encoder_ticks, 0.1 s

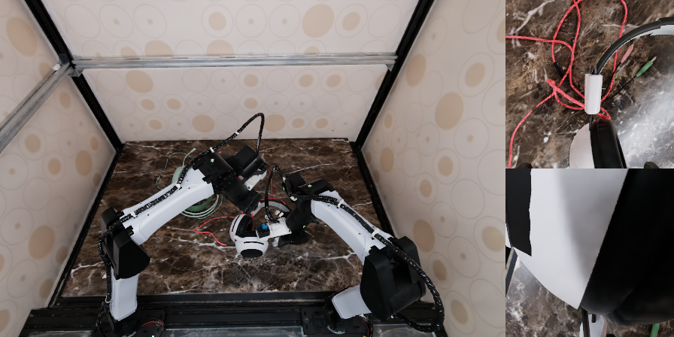R joints 24 82 64 -70 -25 -83, 194 -144 133, -16 40 -91, 95 30 -4, 15. L joints -50 114 117 -71 -2 -8, 297 -44 207, 26 -25 -93, -67 -74 1, 61. Camera -130 -54 880, 64 -1 -77, -2 -100 0
2320,2986,2774,1252,1766,1104,15,1480,3350,3374,1238,2020,1959,61

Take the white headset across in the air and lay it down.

2318,2966,2777,1243,1719,1090,0,1478,3352,3367,1216,2019,1951,60
